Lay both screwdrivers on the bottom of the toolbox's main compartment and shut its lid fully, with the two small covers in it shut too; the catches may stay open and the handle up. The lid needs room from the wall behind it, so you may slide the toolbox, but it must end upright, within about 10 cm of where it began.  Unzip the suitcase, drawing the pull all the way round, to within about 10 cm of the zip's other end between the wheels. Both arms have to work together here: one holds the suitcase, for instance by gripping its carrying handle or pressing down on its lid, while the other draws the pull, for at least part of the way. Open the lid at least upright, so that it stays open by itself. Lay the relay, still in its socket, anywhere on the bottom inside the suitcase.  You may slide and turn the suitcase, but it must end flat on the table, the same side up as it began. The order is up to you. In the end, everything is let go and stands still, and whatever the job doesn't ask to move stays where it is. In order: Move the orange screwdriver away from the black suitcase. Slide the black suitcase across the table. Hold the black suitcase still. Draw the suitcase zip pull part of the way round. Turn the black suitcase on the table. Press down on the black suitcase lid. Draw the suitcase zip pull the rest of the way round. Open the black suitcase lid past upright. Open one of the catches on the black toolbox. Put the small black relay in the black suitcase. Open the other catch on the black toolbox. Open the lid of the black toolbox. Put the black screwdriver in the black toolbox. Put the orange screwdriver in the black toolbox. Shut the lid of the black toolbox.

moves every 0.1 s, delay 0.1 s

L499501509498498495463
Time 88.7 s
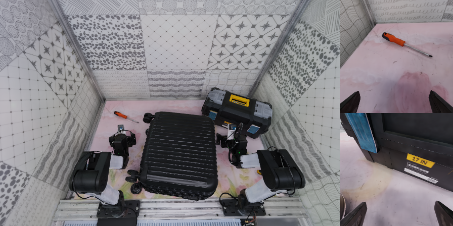C552 R587712372497545589600501503092 L428710368472542586596514525092

L499502517497497490463
L497503533493493481481
L495507542489489475500
L492511544485484473500
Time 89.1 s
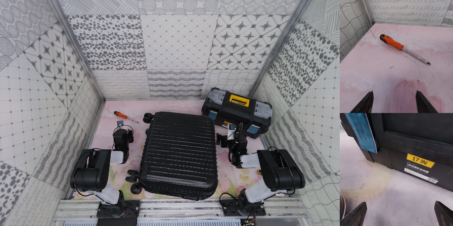C552 R587712372497545589600501503092 L428708375473546585596505528056

L492516539481481473500
L493522530479480473500
L492524525478478473500
L491524521479476473500
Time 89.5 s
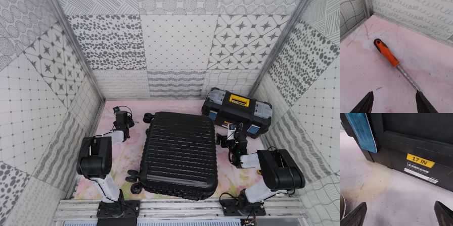C552 R587712372497545589600501503092 L426706395474562574587482545056

L491524519480474474500
L492524516481473479500
L492524515482472483500
L493525511484473491500
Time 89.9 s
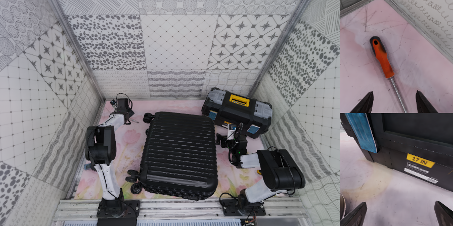C552 R587712372497545589600501503092 L424708408475576560569470566056

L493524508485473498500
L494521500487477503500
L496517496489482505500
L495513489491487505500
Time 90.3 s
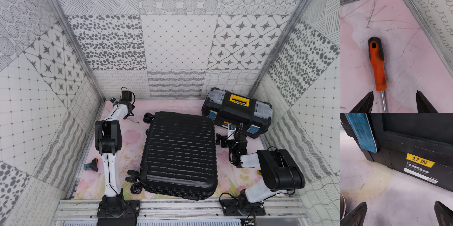C552 R587712372497545589600501503092 L424713415466581548552474581056

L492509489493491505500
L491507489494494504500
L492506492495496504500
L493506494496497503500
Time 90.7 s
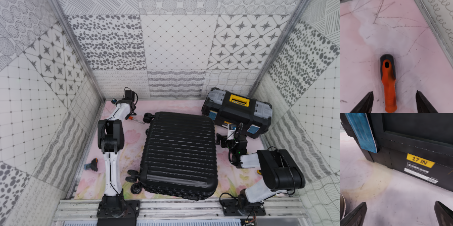C552 R587712372497545589600501503092 L424714413463582544549477584056

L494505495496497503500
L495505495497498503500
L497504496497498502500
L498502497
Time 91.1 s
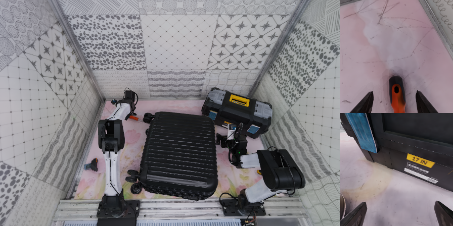C552 R587712372497545589600501503092 L422715412460582541547481586056

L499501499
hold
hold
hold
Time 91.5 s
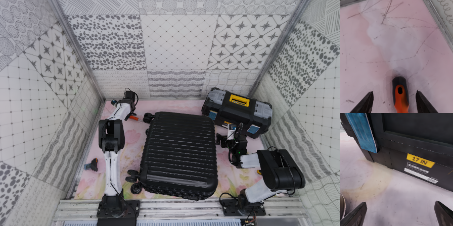C552 R587712372497545589600501503092 L422715412459583539547482587056

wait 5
L509511500500495501500
L518520501499489502500
L519527510503489501500
L517529518507492500500
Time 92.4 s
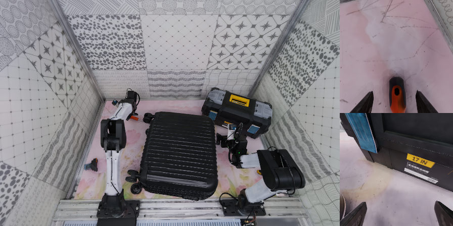C552 R587712372497545589600501503092 L426719414456582537541481589056

L505529510505496499500
L496525507503499498500
L500500500500500500500
L500500500
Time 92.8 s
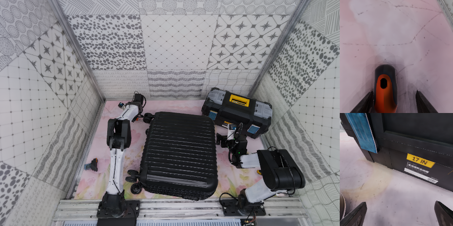C552 R587712372497545589600501503092 L430725416456581539540479589056

L501501497
L500501498
L500502498
L500503497
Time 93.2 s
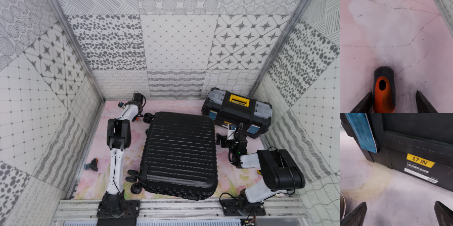C552 R587712372497545589600501503092 L430724416455581538540480589056

L500503498
L500502498
L500502498
L500502499
hold
L497498500502500500500
L494494501504500499500
L493493498504500499500
L492493494503501499500
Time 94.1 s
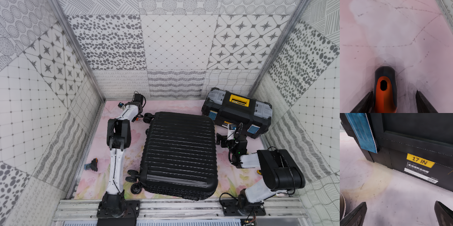C552 R587712372497545589600501503092 L429725416455581539540480589056

L494497491500501499500
L497500489497500500500
L497500490497500499460
L497500490496500499460
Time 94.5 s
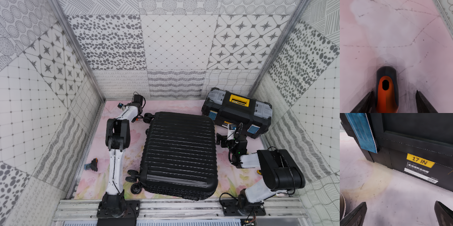C552 R587712372497545589600501503092 L429725415455580540541478589046

L497498493498500499463
L498497495499500499472
L498496496499500499472
L498496496499500499472
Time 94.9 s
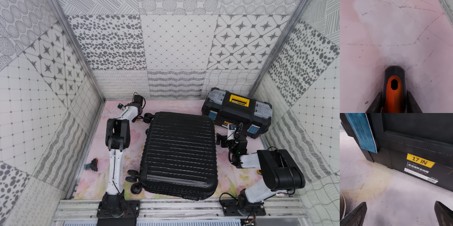C552 R587712372497545589600501503092 L429725414455580539541479589029

L498496496
L498496496
L498486496
L499475498
L490467497500506500490
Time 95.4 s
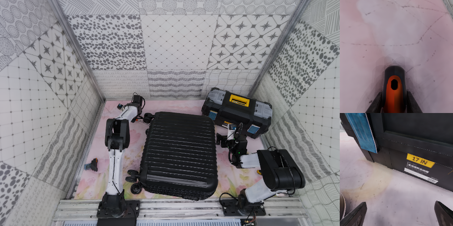C552 R587712372497545589600501503092 L428725412456582536540482590029

L482459500503512500490
L463461499505523500490
L450465501508532500490
L441472503510540500490
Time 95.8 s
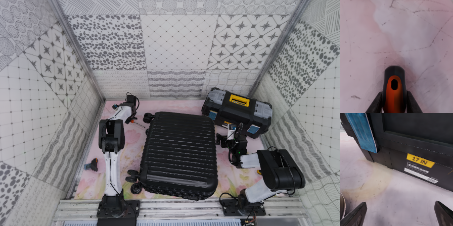C552 R587712372497545589600501503092 L421721405462586535549487586029

L439474508511547500490
L447475513513550500490
L454473515514551501490
L474483517514542502490
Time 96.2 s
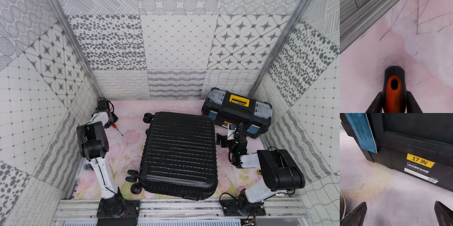C552 R587712372497545589600501503092 L394721397484588545577482562029

L491493520513533503490
L503499524512523504490
L510505526510516503490
L508510522508510502490
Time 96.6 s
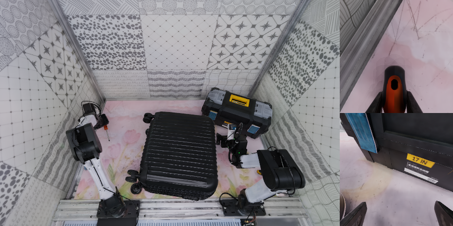C552 R587712372497545589600501503092 L389720397495585553588479542029

L506513519507507502490
L505508518507505502490
L503503519507504502490
L503498519507504502490
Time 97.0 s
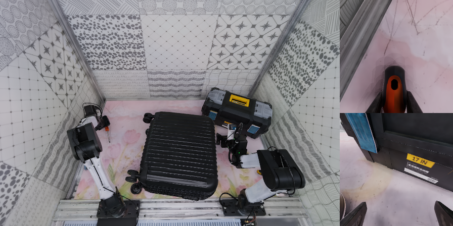C552 R587712372497545589600501503092 L390724396497585552589478540029

L503497519507504502490
L503498519507504502490
L502498519507504502490
L502497517506503502490
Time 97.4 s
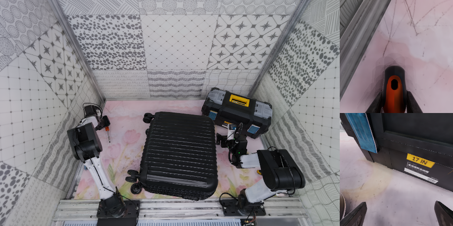C552 R587712372497545589600501503092 L390725398498584554590478538029

L501494514505502502490
L500494510504501502490
L498495506
L497496503
